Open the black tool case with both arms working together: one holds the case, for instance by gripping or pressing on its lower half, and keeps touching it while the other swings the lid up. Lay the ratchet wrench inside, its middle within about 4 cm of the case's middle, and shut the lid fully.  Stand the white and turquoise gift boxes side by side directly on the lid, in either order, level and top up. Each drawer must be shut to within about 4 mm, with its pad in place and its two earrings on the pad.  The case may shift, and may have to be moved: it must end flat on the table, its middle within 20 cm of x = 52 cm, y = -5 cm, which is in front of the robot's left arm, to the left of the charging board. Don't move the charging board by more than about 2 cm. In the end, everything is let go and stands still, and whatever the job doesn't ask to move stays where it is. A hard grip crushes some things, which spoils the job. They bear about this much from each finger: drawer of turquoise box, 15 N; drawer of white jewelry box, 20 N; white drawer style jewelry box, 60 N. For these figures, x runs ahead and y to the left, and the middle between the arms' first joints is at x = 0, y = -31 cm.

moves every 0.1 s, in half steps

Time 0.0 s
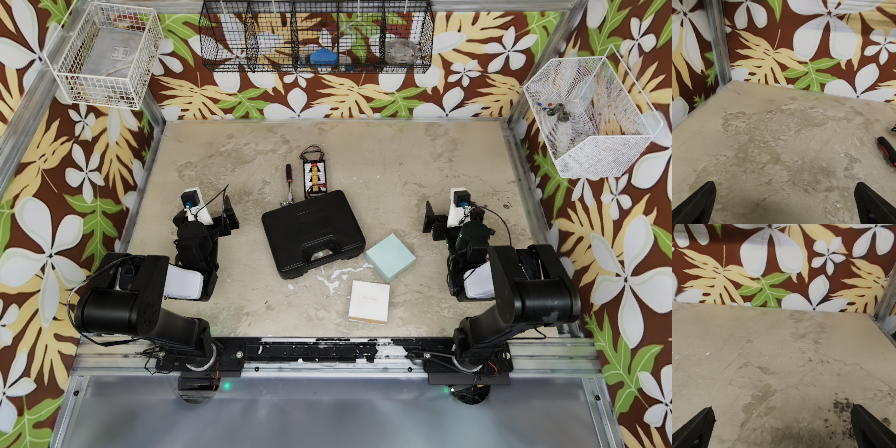C561 R567707379495519598600495506095 L416704377484518597598494517095

L522502498490512506460
L541504494481522510460
L561504491476532517460
L569506493471536521478
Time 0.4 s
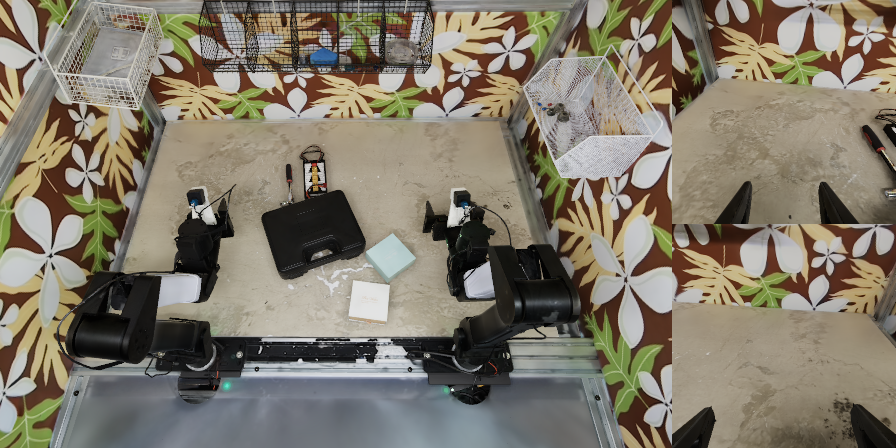C561 R567707379495519598600495506095 L422702376493523597600498508042

L570520491463538524487
L569528489460538524500
L566528485459538526500
L567528483459538526500
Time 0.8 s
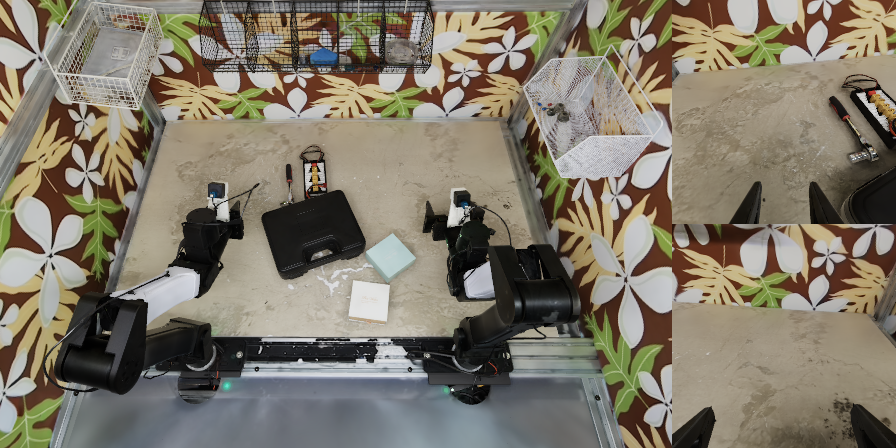C561 R567707379495519598600495506095 L433703375507538592599508489034

L566526480460540524500
L566522480463540524500
L565520479463540524500
L566518478465540525500
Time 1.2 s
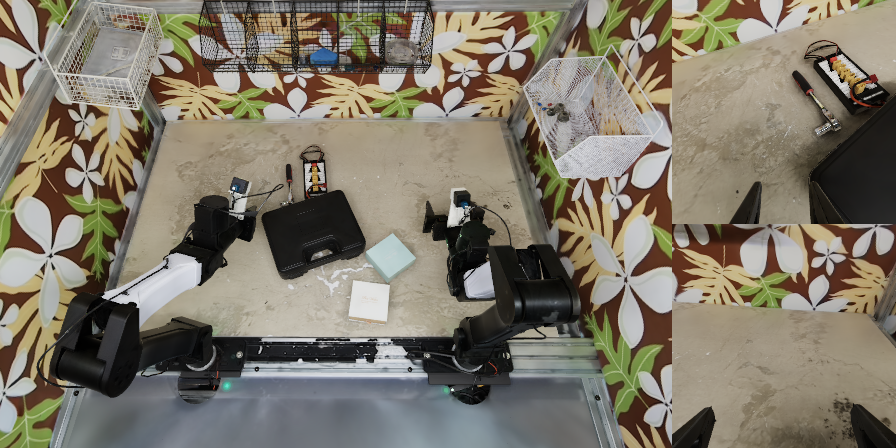C561 R567707379495519598600495506095 L443705374520554582594515468034

L565520479463540524500
L562522476463538524500
L562522476463538524500
L560520475465538525500
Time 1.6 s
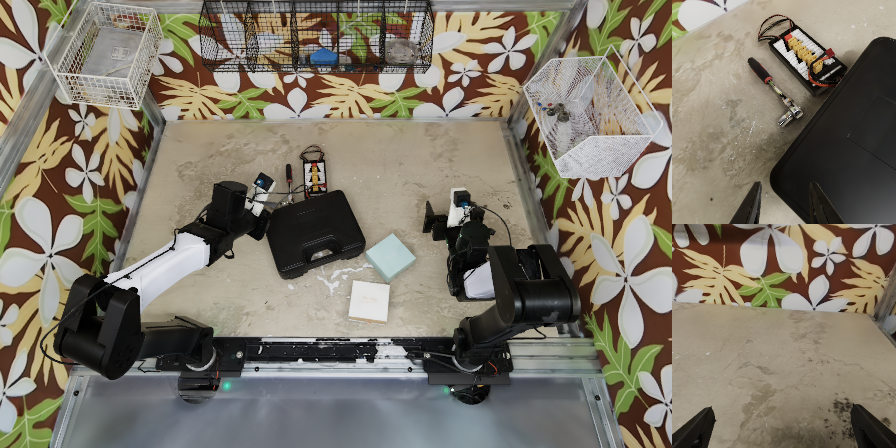C561 R567707379495519598600495506095 L454706372527569567584517448034

L560518475465540525500
L559516474465540525500
L559516472463540524500
L559516470464540522500
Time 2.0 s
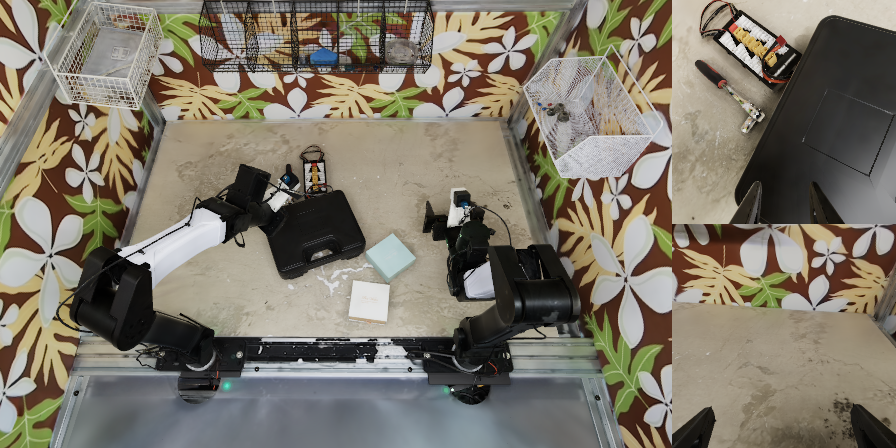C561 R567707379495519598600495506095 L464707370531581550570516431034

L557516469463540524500
L553516467463538524500
L551514468464536522500
L542514468468534519500
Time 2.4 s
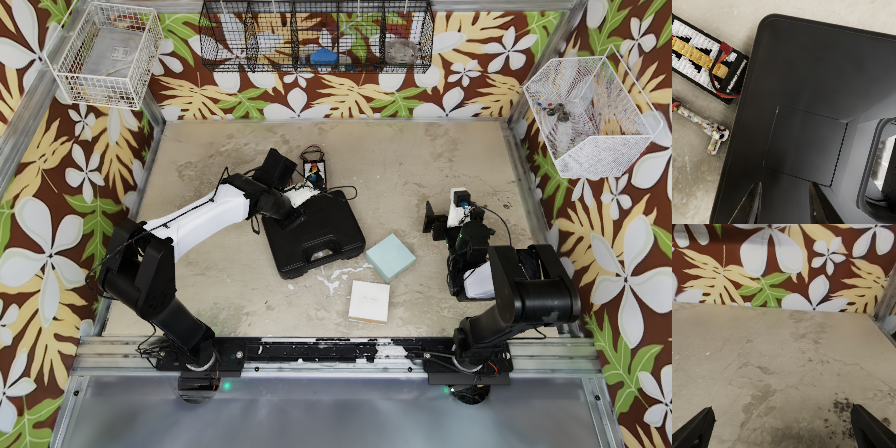C561 R567707379495519598600495506095 L474708369529590531555511417034

L531514466471528517500
L516510470477520513500
L511508474481518510500
L511506479482516509500
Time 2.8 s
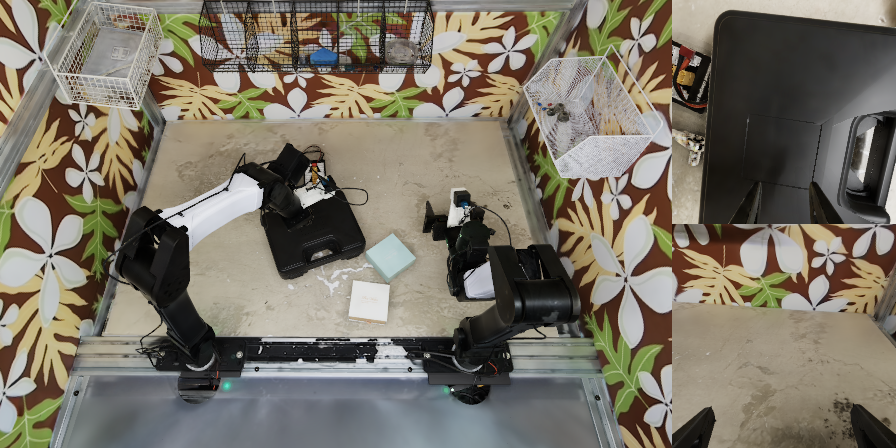C561 R567707379495519598600495506095 L478709367526594520546506412034

L516506481484516510500
L518506482485516508500
L517506480485514508500
L516504481485514508500
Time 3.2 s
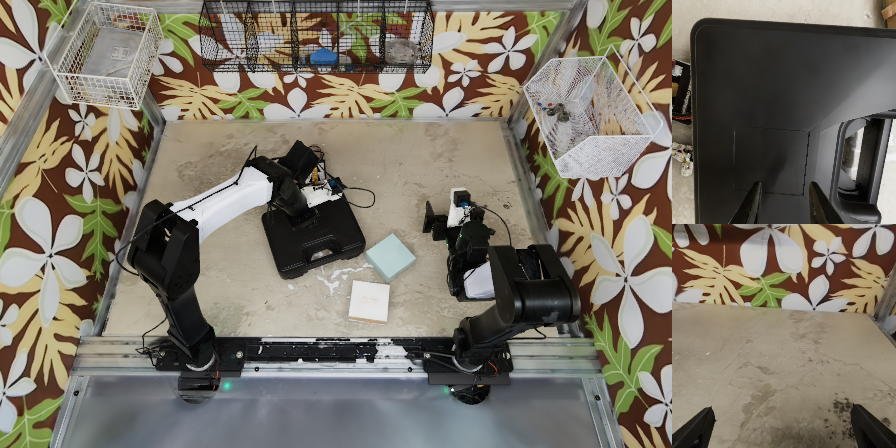C561 R567707379495519598600495506095 L481710366524596514541503409034

L513504484486512506500
L507504486488510505500
L501504485489506503500
L498504486492504503500
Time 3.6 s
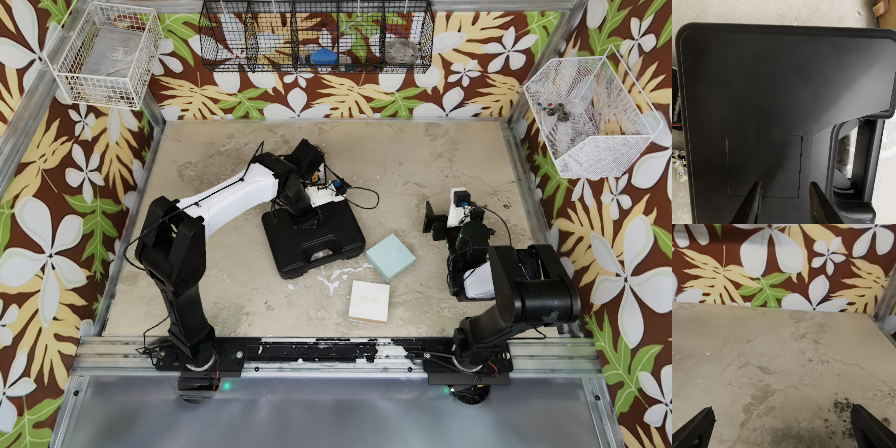C561 R567707379495519598600495506095 L482710365523597511538501407034

L499502488493504501500
L501502489493504501500
L500502491495504502500
L500502491495504502500
L502502492495504502500
L502502492495502502500
L502502492495502502500
L502502492495502502500
L502502492495502502500
L501502494495502502500
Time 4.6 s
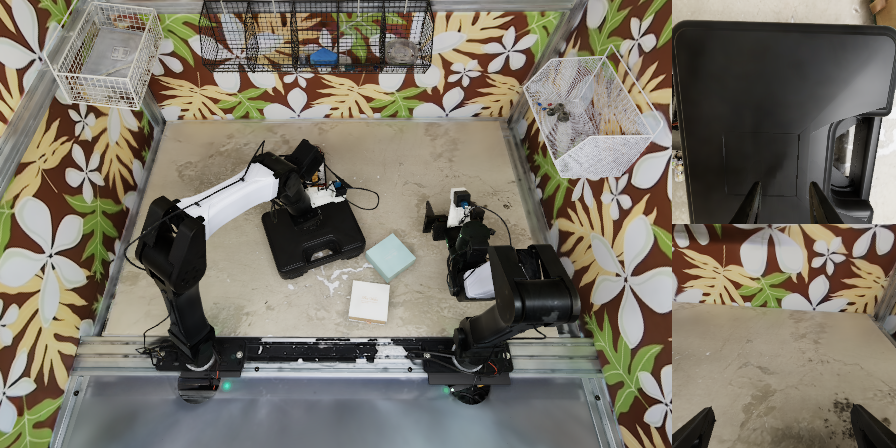C561 R567707379495519598600495506095 L482710365522597510537501407034

L501502494
L500502496
L500502496
L500500496
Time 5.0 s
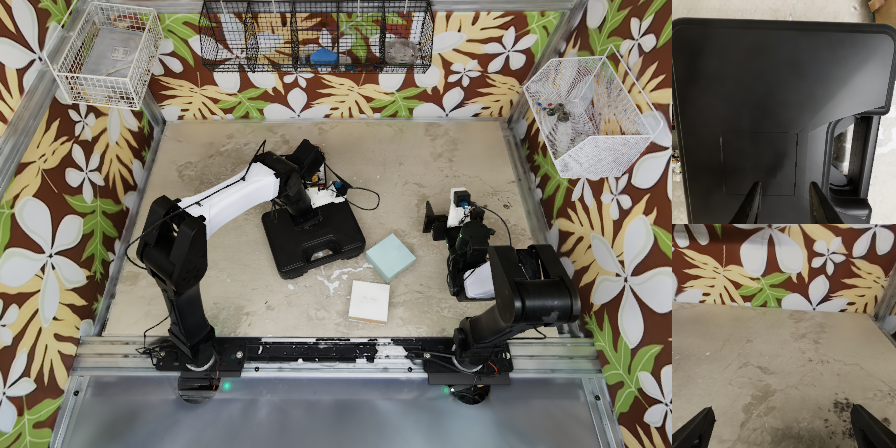C561 R567707379495519598600495506095 L482710364522597509537500407034

L500500496
hold
hold
hold
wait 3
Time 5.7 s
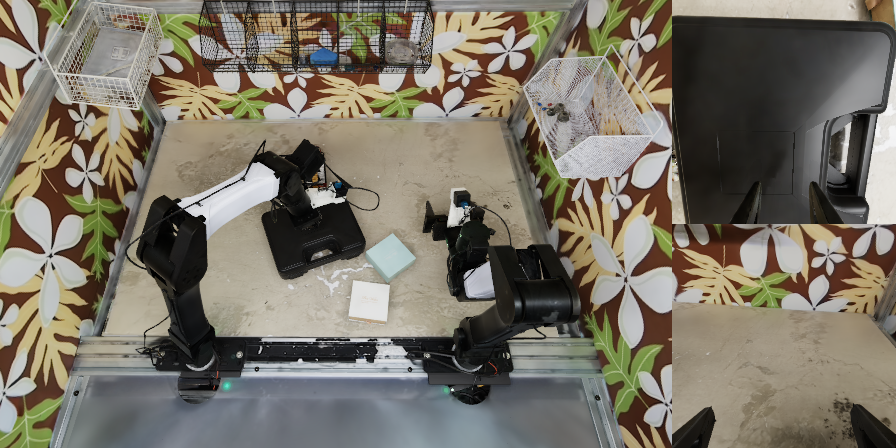C561 R567707379495520598600495506095 L482710364522597508537499407034

hold
hold
R471504494493500510460 L508510480
R441508487485502519460 L518516457
R433508486483502525460 L520520449500502500500
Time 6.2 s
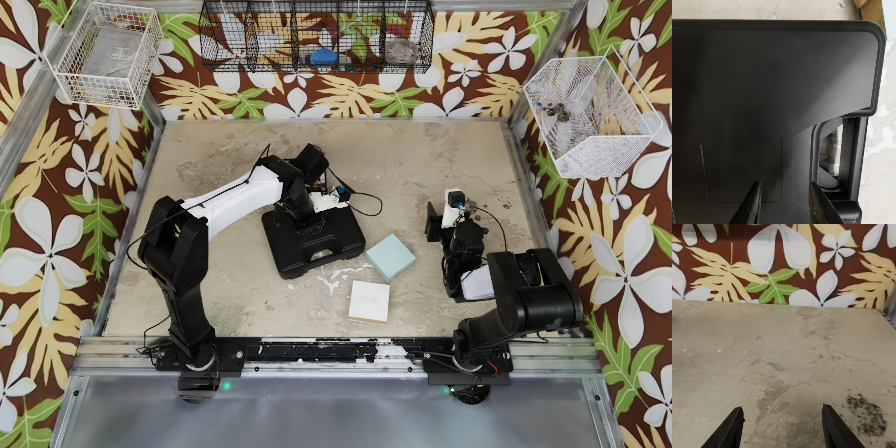C561 R560707378492522597600499509051 L484712360521598505534498406034

R433510486480508530460 L517518441
R440518489474512532460 L518506448506496497500
R443520488475512530473 L516498456509494496500
R449518489476514528489 L514500464509492496500
